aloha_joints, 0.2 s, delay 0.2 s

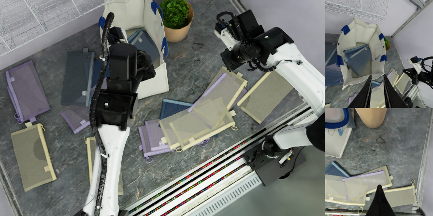R joints 0 85 73 -59 -1 -4, 333 -302 168, 34 2 -94, 6 -100 1, 0. L joints -38 108 118 -48 3 -29, 415 -24 321, 57 -52 -63, -32 -85 41, 24. Camera 102 87 1010, 22 -13 -97, -51 -86 0
[-0.662, 1.892, 2.065, -0.839, 0.046, -0.506, 0.25, 0.007, 1.475, 1.277, -1.026, -0.018, -0.076, 0.00]

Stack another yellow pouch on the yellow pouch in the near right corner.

[-0.666, 1.561, 1.531, -0.641, 0.322, -0.683, 0.32, 0.217, 1.456, 1.011, -1.119, 0.011, -0.051, 0.00]
